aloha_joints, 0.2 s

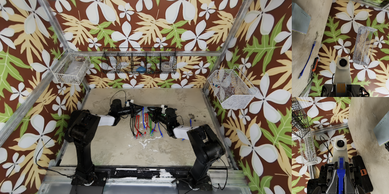R joints 24 100 42 48 -26 96, 392 -39 173, 61 77 -16, -26 0 -97, 42. L joints -20 116 59 49 50 -98, 421 12 161, 32 -94 -11, 29 -2 96, 11. Camera -97 -48 886, 65 4 -76, 4 -100 -2
[-0.346, 2.024, 1.024, 0.850, 0.869, -1.705, 0.11, 0.418, 1.738, 0.728, 0.836, -0.449, 1.681, 0.44]

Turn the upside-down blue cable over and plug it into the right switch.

[-0.347, 2.023, 1.015, 0.889, 0.868, -1.713, 0.00, 0.418, 1.738, 0.728, 0.836, -0.449, 1.681, 0.44]
